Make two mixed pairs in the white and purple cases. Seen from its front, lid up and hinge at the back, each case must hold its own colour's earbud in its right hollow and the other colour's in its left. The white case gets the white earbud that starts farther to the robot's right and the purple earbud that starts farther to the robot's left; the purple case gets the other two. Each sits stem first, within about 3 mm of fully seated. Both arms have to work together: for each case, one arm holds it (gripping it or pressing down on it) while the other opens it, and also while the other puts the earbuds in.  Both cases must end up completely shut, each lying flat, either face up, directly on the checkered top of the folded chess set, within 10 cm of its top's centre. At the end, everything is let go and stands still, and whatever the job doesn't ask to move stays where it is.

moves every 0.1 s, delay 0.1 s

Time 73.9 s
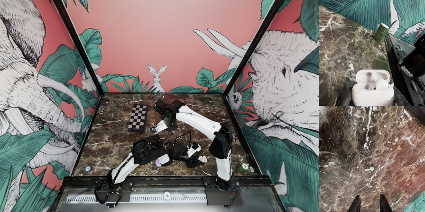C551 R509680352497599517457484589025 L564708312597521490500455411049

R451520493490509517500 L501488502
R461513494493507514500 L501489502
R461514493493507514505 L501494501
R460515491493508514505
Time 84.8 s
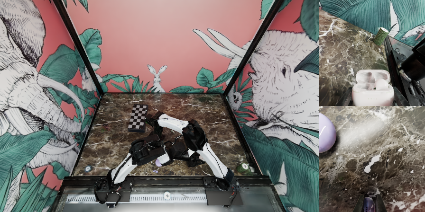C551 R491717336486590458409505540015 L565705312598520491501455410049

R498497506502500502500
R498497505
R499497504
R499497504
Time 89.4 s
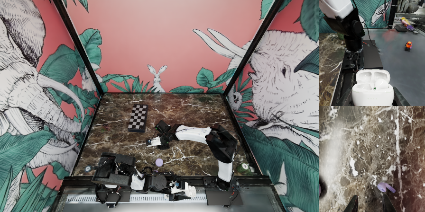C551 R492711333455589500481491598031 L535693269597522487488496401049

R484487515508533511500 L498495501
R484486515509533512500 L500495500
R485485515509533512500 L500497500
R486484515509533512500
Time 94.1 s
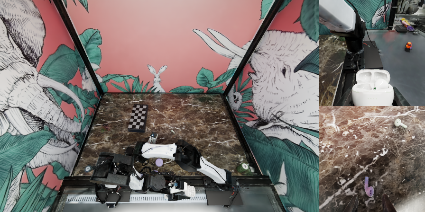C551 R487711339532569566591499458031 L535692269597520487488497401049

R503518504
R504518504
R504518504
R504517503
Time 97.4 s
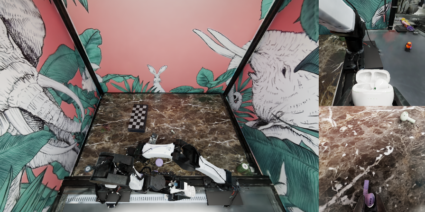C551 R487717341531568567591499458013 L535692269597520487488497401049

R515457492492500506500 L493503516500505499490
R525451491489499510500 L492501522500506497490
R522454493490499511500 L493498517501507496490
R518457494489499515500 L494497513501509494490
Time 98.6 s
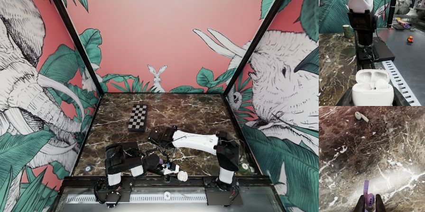C551 R513696331513594532591501460013 L528696287595517475476495403049

R518472488486497514500 L501498516504511493490
R520472484484495515500 L501499517504512492490
R527473479480495515500 L503502522504513492490
R530470478479495517500 L503504526504512493490
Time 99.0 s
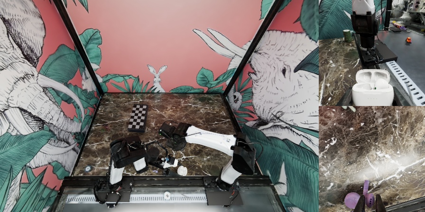C551 R521691329501599516591506459013 L528696295594512469469498405049

R526471476479494518500 L505502523505513493490
R525475473478493517500 L505503522505513493490
R523477472478492517500 L506508522504513494490
R521477472477492518500 L505512522503512496490
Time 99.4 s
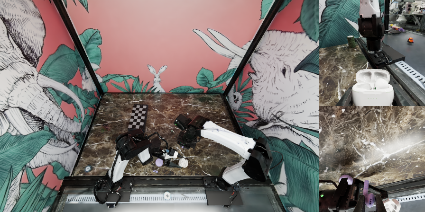C551 R531685325486599494590510457013 L531696305592506462461506408049

R521478472478492518500 L506512522503512497490
R520478471478493519500 L507511522503511497490
R514483475482493517500 L508512523503511497490
R508487479487493514500 L507515522501510498490
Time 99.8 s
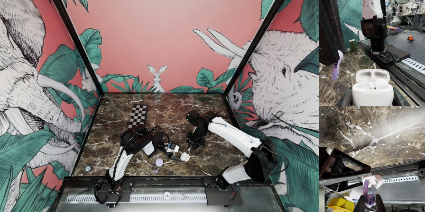C551 R539683320472592471589513456013 L535696313589502454454514412049

R501489485492494511500 L503515515500508500490
R497496491496495507500 L498513507499505502490
R496502497497497505500 L496511501498504502490
R495505500498498503500 L496510501498503502490
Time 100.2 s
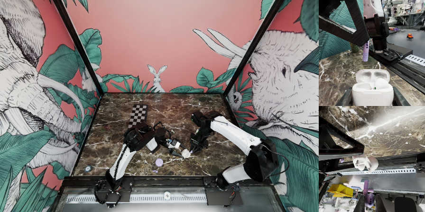C551 R541682316466586461589516459013 L537698318586501448449517416049

R495502502 L497509502498502502490
R495500504502500503500 L498509503
R495500504502500503500 L498509504
R495502504502500503500 L498509503
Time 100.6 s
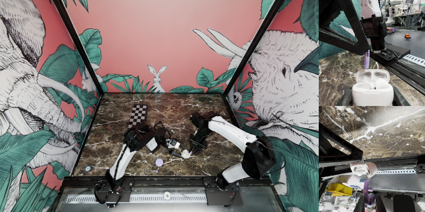C551 R540685316467585459590516459013 L537698318585501447447516417049

R494503505502500503500 L499507502
R494503505502500502500 L500503500
R494500505
R495497503
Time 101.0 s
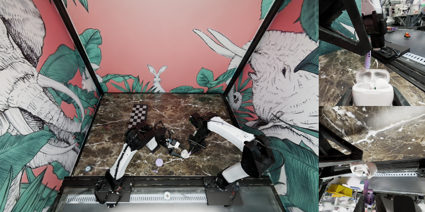C551 R540688317466585459590516459013 L536700318585501447447514416049

R496495502
R497495501
R497495501
R497495501
R498495501
R498495501
R498495501
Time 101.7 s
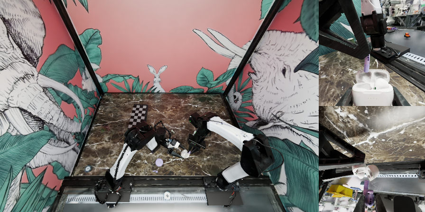C551 R539688318466585460590517459013 L536700318585501447447514416049

R498495501
R499495501
R499496501
R499496501
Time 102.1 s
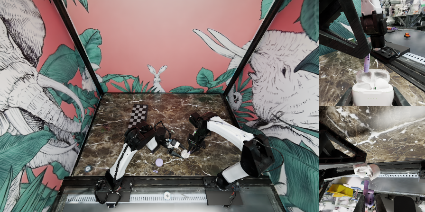C551 R539688318465585460589518459013 L536700318585501447447514416049

R500498500
hold
hold
hold
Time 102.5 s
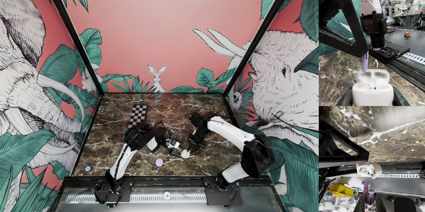C551 R539687318464585461589519459013 L536700318585501447447514416049

R499501499
R498502501
R497505502500499501500
R496507503
R495510504
R495512505
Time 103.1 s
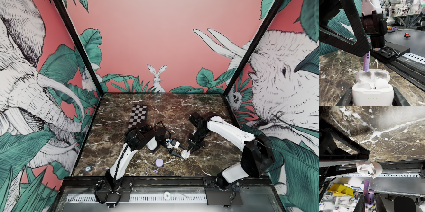C551 R538687318464585461589519459013 L536700318585501447447514416049

R496513505
R497514504
R498514503
R498514502
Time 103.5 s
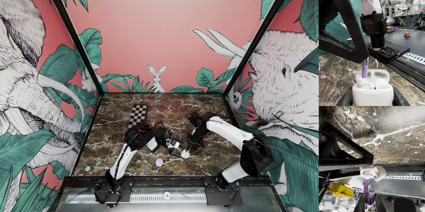C551 R537688320463585462589520460013 L536700318585501447447514416049

R498514501
R499514501
R499515501
R500514500498498499500
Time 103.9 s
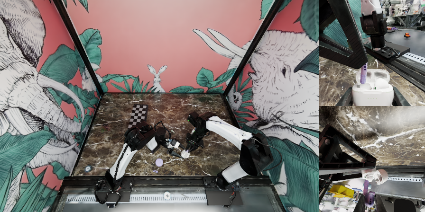C551 R537689320463585462589521460013 L536700318585501447447514416049

R500514499499496500500
R500513499502490503500
R501513499505484506500
R501513499507479508500
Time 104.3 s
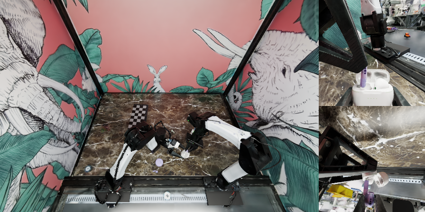C551 R537690321463585462590523463013 L536700318585501447447514416049

R501512498508477509500
R501512499509477509500
R501512499508477509500
R501512500507481507500
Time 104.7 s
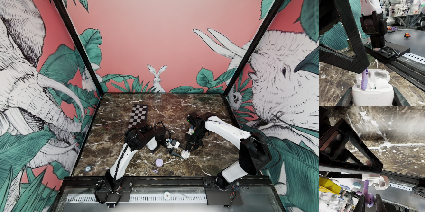C551 R536690320463585462593532481013 L536700318585501447447514416049

R500512500505485506500
R500512500503490503500
R500513500501493502500
R501514500499496500500
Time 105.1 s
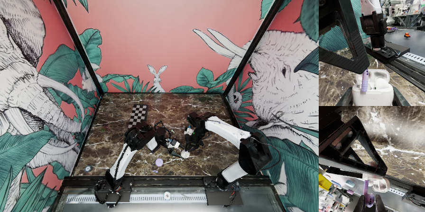C551 R536690321463585463592539497013 L536700318585501447447514416049

R501515500498499499500
R500517501497501498500
R499519502497503497500
R499518502497503497500
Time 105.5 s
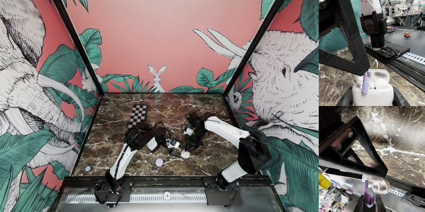C551 R536691321463585462592539498013 L536700318585501447447514416049

R500518502498502498500
R500517503
R500517503
R500500500500500500500
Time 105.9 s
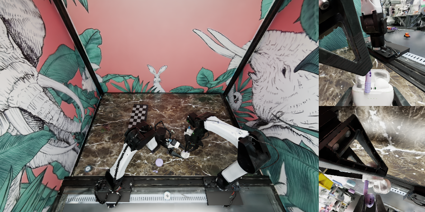C551 R536691320463584461592538494013 L536701318584502447447513416049

hold
hold
hold
R500501502
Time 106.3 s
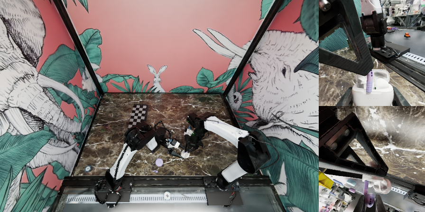C551 R536691320462584460592538494013 L536700318585502447447514416049

R500501502
R500501502
R501498501
R502494499
R503492499498507498500
R504491498495514496500
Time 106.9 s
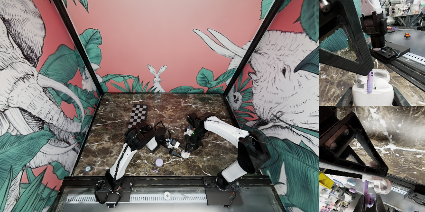C551 R536691320462584460592538494013 L536700318585501447447514416049

R505490497492520495500
R506490496490524494500 L499503500
R506491495488526494500 L499503500
R506493493486526494500 L499503500
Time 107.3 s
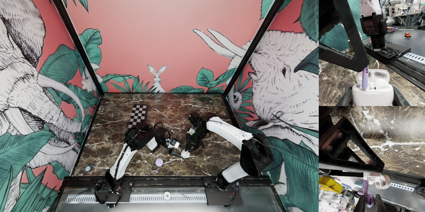C551 R537688320460584464591533477013 L536700318585501447447517417049

R503498494488519496500 L499503499
R501501496491513498500 L499503499
R500503496494508499500 L499502499
R500503497496505500500
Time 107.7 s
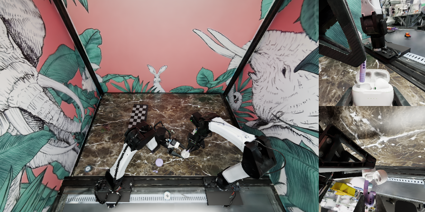C551 R538688320458584464587526459013 L536700318585501447447515416049

R500502497496503501500
R500500497497502501500
R501500496497502501500
R501500496497502501500
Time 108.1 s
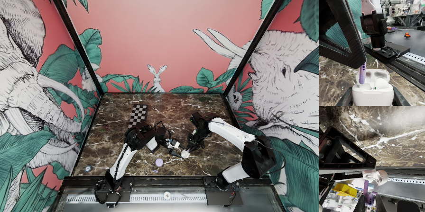C551 R537689321458584465587526457013 L536700318585501447447514416049

R501500496497502501500
R501499496497501501500
R500499497
R500499497
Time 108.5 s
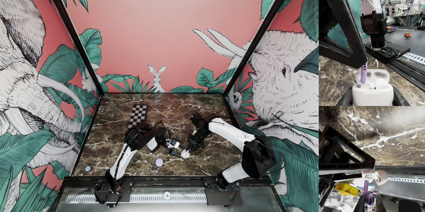C551 R537689320457583464586526456013 L536700318585501447447514416049

R501500497
R501500498
R501500498
hold
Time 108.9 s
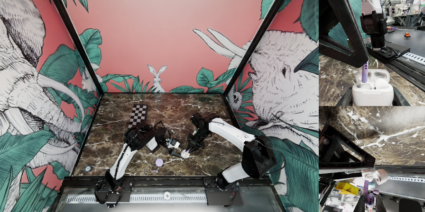C551 R537689320456582463586526455013 L536700318585501447447514416049

hold
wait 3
R500501501499501499500
R500503501499503499500
R499505502499503499500
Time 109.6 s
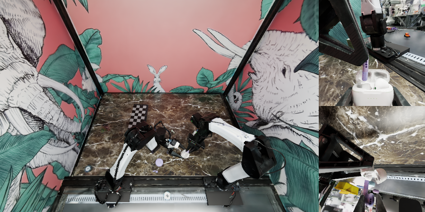C551 R537689319456582463586525455013 L536700318585501447447514416049

R499506503
R498507504
R497507505
R497508505
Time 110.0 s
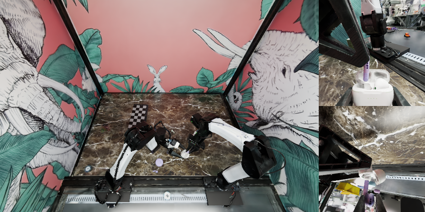C551 R538689319456582463585524453013 L536700318585501447447514416049

R497508506
R497507505
R497507505
R497506504502498501500
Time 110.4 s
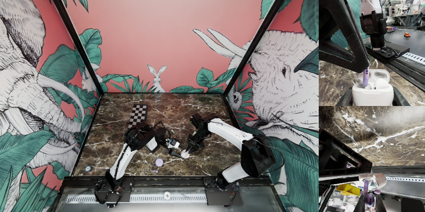C551 R537691320456582463585524453013 L536700318585501447447514416049

R497506504503496502500
R498506503506490504500
R498505503509485507500
R498505502512480509500
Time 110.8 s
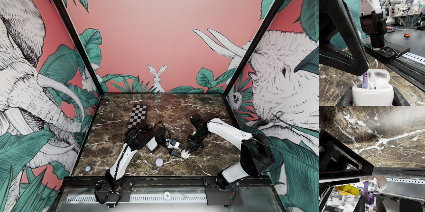C551 R537692320456582463586526456013 L536700318585501447447514416049

R498505502513478510500
R498505503513478510500
R498504503513478510500
R497504504511482508500
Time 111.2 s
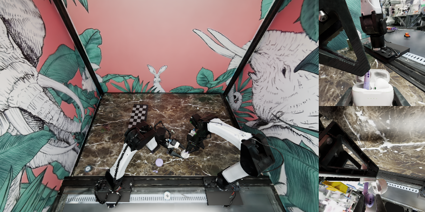C551 R537692320456582463589535472013 L536700318585501447447514416049

R497505504509485507500
R497505504507490504500
R497505504505493503500
R497506504503497502500
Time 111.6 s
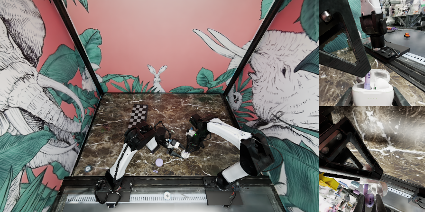C551 R537692320456582463590542488013 L536700318585501447447514416049

R497507505502499501500
R497509505500501500500
R496510505499503499500
R496509505
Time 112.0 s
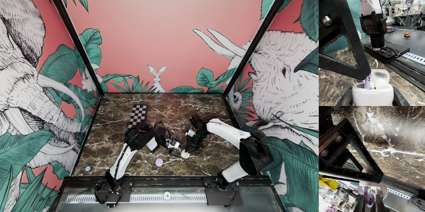C551 R537693320456582463590543488013 L536700318585501447447514416049

R497508506
R498507506
R498507506
R499506505
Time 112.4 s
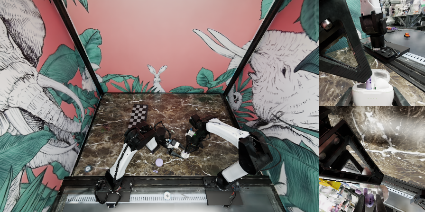C551 R536694320455581462589542485013 L536700318585502447447514416049

R499506505
R499505505
R500504504
R500502503
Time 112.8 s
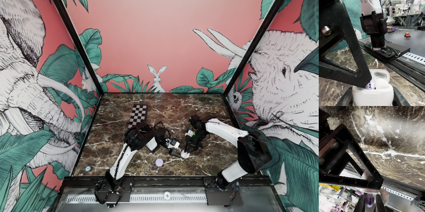C551 R536695321455581462589542484013 L536700318585502447447514416049

R501501503
R501501502
R500500502
hold
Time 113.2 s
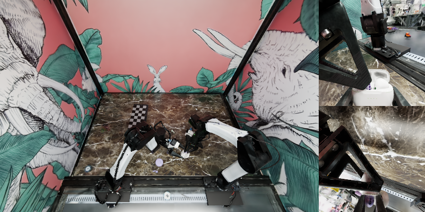C551 R536695321455581463589542485013 L536700318585501447447514416049

hold
hold
R500499501501500500514
R499499501501500500508
R500494500
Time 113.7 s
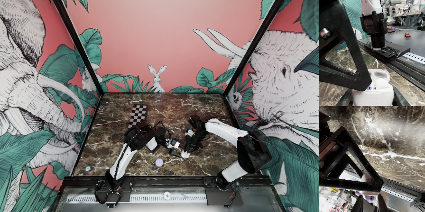C551 R536695321455581463589542485021 L536700318585502447447514416049

R502490498
R509476494499499502500
R516464489498500504500
R519474480493500512500
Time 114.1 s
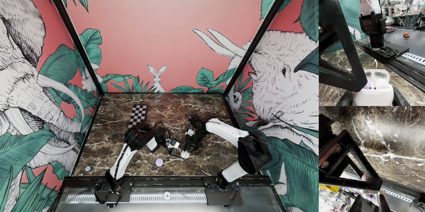C551 R536695322456583465590542486022 L536700318584501446446514417049

R519490474489500519500 L502501503
R515507467484498524500 L502501503
R511512465483498527500 L502501503
R502504475488497524500 L502501502
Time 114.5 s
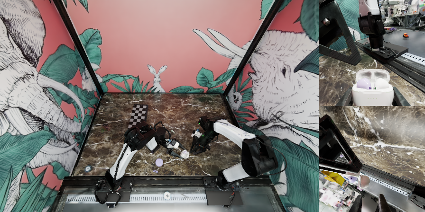C551 R544693319448576462585549481022 L536700318584501445446515417049

R498501480491498523500 L502501502
R496500485493499522500 L501502502
R497499486493501518500 L501501502
R495500492494502514500 L501501501
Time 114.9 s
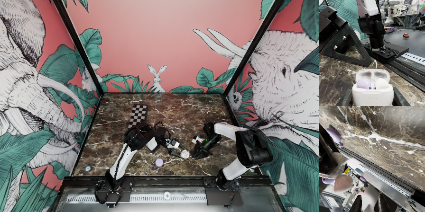C551 R548699313436561453576561476022 L536700318584501446446515417049

R492499497497501511500
R491500499497502510500
R492498498497503508500
R493497498497503507500
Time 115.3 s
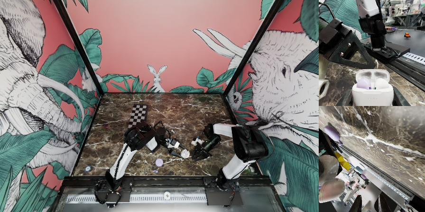C551 R548702312434557451573565477022 L536700318585501447447515416049

R493497499496503507500
R493499499495503506500
R492500499495503506500
R492497499496503506500
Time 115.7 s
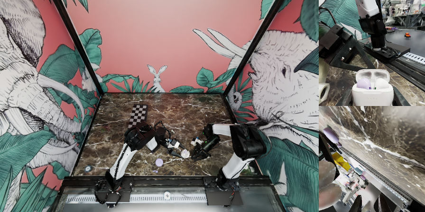C551 R548704313434557452572565477022 L536700318585501447447515416049

R493494498496503506500
R493492496495503506500
R493491496495503506500
R493491495495503506500
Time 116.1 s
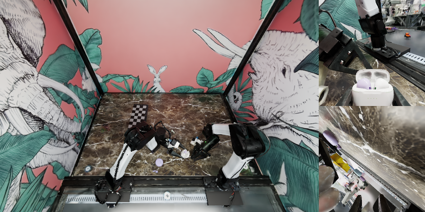C551 R547705314433557452572566478022 L536700318585501447447514416049

R494491495494503506500
R495492495495503505500
R496493495495502503500
R498494495497501502500
